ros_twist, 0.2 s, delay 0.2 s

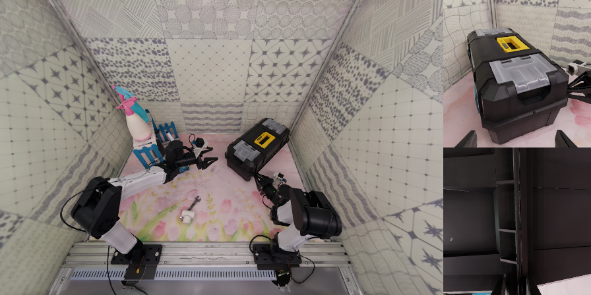R 331 -250 105, 87 48 -13, -10 -7 -99, 17. L 384 -21 227, 38 -91 -17, -92 -38 0, 64. Camera -47 -60 802, 64 -1 -77, 0 -100 0

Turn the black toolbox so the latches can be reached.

right_twist: {linear: {x: -0.087, y: -0.115, z: -0.001}, angular: {x: 0.01, y: 0.00, z: 0.31}}
right_gripper: {position: 0.000}
left_twist: {linear: {x: 0.000, y: 0.000, z: 0.000}, angular: {x: 0.00, y: 0.00, z: 0.00}}
left_gripper: {position: 0.064}
